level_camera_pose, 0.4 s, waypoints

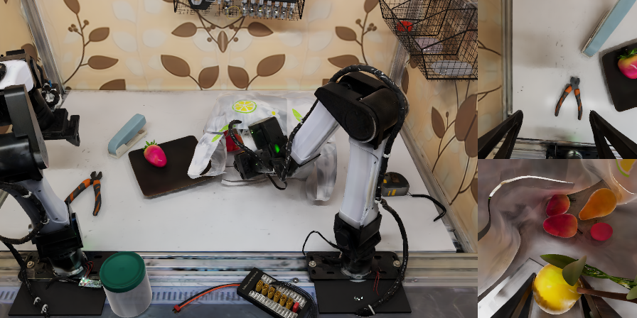R 19 719 837, -39 60 70, 87 -1 50, 52. L -438 605 773, -2 95 32, 100 0 8, 92. Camera 756, 0 65 76, 100 0 0
R505680459461560570587499550052 L390651443498595532600500508092

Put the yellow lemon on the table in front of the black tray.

R513679427469561573590495543048
